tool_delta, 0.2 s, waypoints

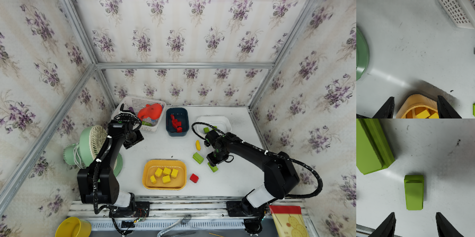R 226 820 353, 1 100 1, 89 -1 46, 50. L -234 724 429, 0 97 26, 84 -15 53, 52. Camera 889, 1 77 64, 100 -1 0

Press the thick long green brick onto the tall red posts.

R499498497501500499499 L500500500500500500499
